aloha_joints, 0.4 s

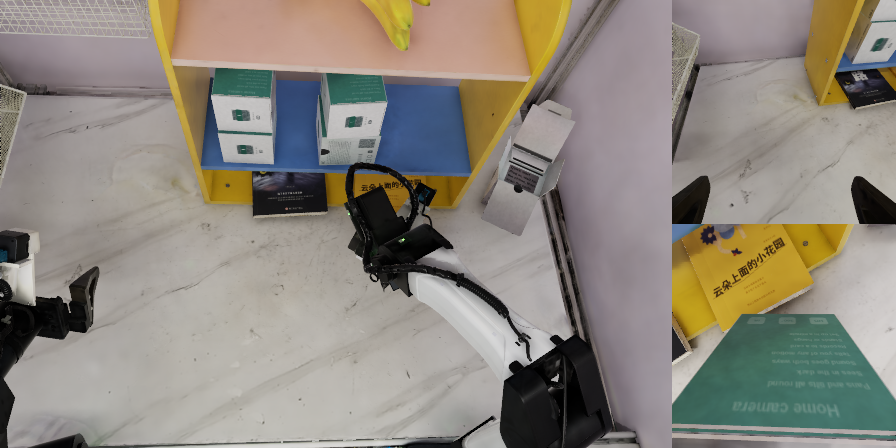R joints 28 93 66 -42 23 54, 348 -188 115, 48 -19 -86, -50 -87 -8, 81. L joints 14 38 42 -36 20 12, 257 304 243, 87 -14 -48, -16 -99 0, 94. Camera -4 -15 950, 42 -8 -90, -3 -100 8
[0.251, 0.667, 0.738, -0.628, 0.357, 0.205, 1.00, 0.483, 1.617, 1.155, -0.729, 0.405, 0.950, 0.86]

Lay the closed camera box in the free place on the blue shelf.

[0.251, 0.667, 0.738, -0.628, 0.357, 0.205, 1.00, 0.446, 1.396, 0.905, -0.271, 0.500, 0.586, 0.73]
